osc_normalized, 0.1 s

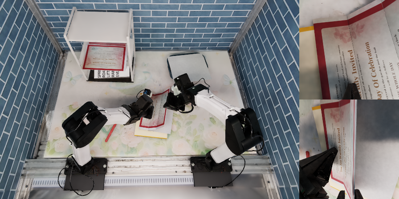R 282 -95 105, 11 51 -86, -17 -84 -52, 11. L 305 -5 28, 50 -38 -78, -38 -90 20, 0. Camera -123 17 963, 46 -3 -89, -2 -100 2

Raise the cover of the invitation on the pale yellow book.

[-0.001, 0.002, 0.001, 0.000, 0.000, 0.000, 0.77, 0.000, -0.002, 0.000, 0.000, 0.000, 0.000, 1.00]
